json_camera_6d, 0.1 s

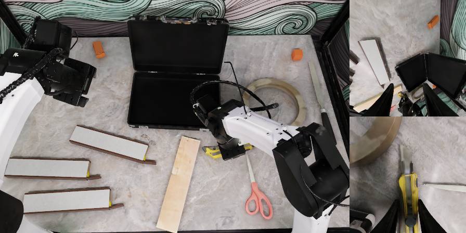R 181 96 875, 33 35 88, 23 87 -43, 36. L -225 -76 738, 15 5 99, 32 -95 0, 55. Camera 840, 0 -45 -89
{"right": {"position": [0.181, 0.096, 0.875], "rotation": [0.918, -0.339, -0.208, 0.226, 0.875, -0.428], "gripper": 0.036}, "left": {"position": [-0.225, -0.076, 0.738], "rotation": [-0.937, -0.313, 0.155, 0.317, -0.948, 0.002], "gripper": 0.055}}

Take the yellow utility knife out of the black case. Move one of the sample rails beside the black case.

{"right": {"position": [0.181, 0.096, 0.873], "rotation": [0.915, -0.343, -0.212, 0.227, 0.873, -0.432], "gripper": 0.000}, "left": {"position": [-0.225, -0.076, 0.738], "rotation": [-0.937, -0.313, 0.155, 0.317, -0.948, 0.002], "gripper": 0.055}}
